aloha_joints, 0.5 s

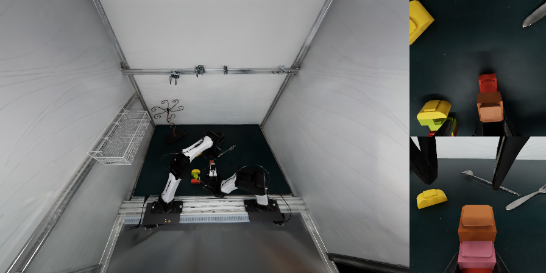R joints 74 115 43 29 68 42, 250 0 45, 97 0 -26, 0 -100 0, 31. L joints -45 125 116 -81 -2 -36, 301 13 117, 1 2 -100, -15 -99 -2, 54. Camera -133 65 886, 64 -1 -77, -2 -100 0
[-0.790, 2.174, 2.024, -1.420, -0.028, -0.635, 0.58, 1.283, 2.016, 0.747, 0.501, 1.183, 0.726, 0.33]

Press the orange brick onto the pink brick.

[-0.638, 2.223, 2.026, -1.341, -0.022, -0.029, 0.60, 1.283, 2.016, 0.747, 0.501, 1.183, 0.726, 0.00]
